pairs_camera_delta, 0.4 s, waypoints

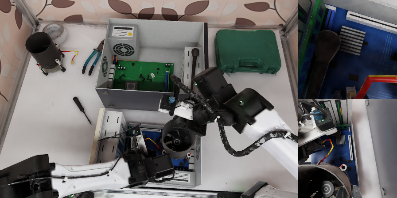R 85 63 698, -55 25 80, 19 -89 41, 9. L -22 195 816, 2 -5 100, 98 -19 -3, 20. Camera 857, -2 -41 -91

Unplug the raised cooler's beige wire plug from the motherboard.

R: grip=-9 | L: position x=+2 y=+1 z=-1 rotation rx=+0.4 ry=+0.5 rz=+0.4 grip=-1
